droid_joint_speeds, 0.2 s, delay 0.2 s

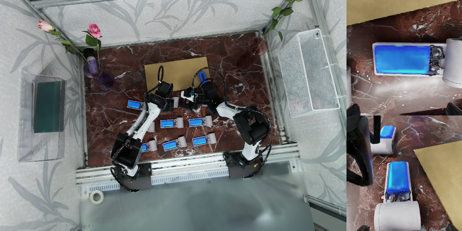R joints 26 117 53 27 -45 -27, 362 -2 57, 21 88 -43, 97 -24 -2, 75. L joints -31 109 80 -52 -3 -21, 335 111 72, 15 -3 -99, -17 -99 0, 86. Camera 108 72 1103, 16 -2 -99, -11 -99 0

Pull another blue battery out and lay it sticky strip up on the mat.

[0.00, 0.00, 0.01, -0.01, -0.01, -0.03, 0.20, 0.00, 0.00, 0.00, 0.00, 0.00, 0.00, 0.08]
